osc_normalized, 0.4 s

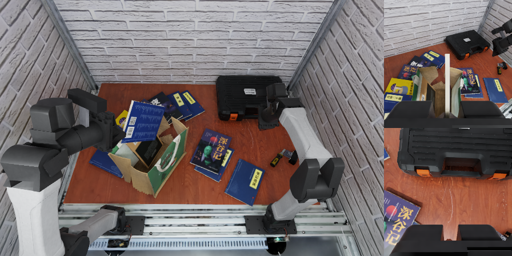R 359 -288 168, 43 1 -90, 4 -100 0, 0. L 184 219 413, 70 -47 -54, -49 -87 11, 6. Camera -118 25 928, 54 -1 -84, -1 -100 1

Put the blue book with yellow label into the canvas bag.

[0.000, 0.000, 0.000, 0.000, 0.000, 0.000, 1.00, 0.104, 0.025, -0.336, 0.112, 0.273, -0.034, 1.00]
